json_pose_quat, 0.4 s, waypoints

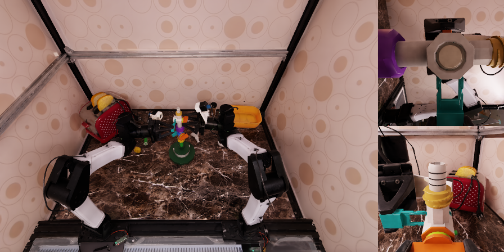R 395 -48 290, 19 98 -1, 98 -19 -3, 45. L 344 19 289, 7 -100 3, 1 3 100, 20. Camera -131 -52 878, 64 -1 -77, -1 -100 1
{"right": {"position": [0.395, -0.048, 0.290], "rotation": [0.456, -0.553, -0.446, -0.536], "gripper": 0.045}, "left": {"position": [0.344, 0.019, 0.289], "rotation": [0.716, 0.697, 0.029, 0.021], "gripper": 0.020}}

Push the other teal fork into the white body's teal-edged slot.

{"right": {"rotation": [0.457, -0.551, -0.447, -0.537], "gripper": 0.034}, "left": {"position": [0.351, 0.020, 0.288], "rotation": [0.715, 0.698, 0.029, 0.022], "gripper": 0.008}}
